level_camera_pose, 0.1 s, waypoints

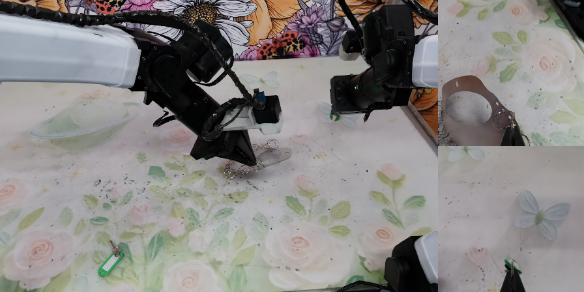R 243 397 518, -4 76 65, 100 0 6, 2. L 41 392 361, 65 75 -13, -29 9 -95, 2. Camera 512, -1 71 71, 100 2 0
R561599379496576565600500506002 L510598340565575487471509405002

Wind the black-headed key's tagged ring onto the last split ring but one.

R561599379496576565600500507000 L508590340564572473462499407000
